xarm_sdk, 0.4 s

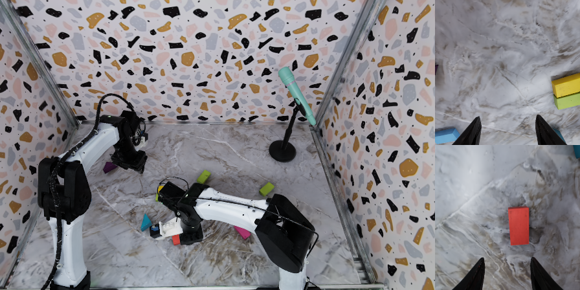R 180 7 72, -2 14 -99, 97 22 1, 50. L 423 218 96, 5 -1 -100, -32 -95 0, 57. Camera -129 -63 897, 64 -3 -77, -2 -100 3
right.set_servo_cartesian([180.3, 7.0, 72.4, 179.2, -8.1, 103.0])
right.set_gripper_position(454)
left.set_servo_cartesian([423.4, 217.7, 96.4, -179.8, -3.1, -18.4])
left.set_gripper_position(520)

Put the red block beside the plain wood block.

right.set_servo_cartesian([197.1, 35.2, 46.9, 179.0, -0.1, 107.1])
right.set_gripper_position(460)
left.set_servo_cartesian([454.3, 277.0, 96.8, -179.5, -6.3, -35.9])
left.set_gripper_position(517)
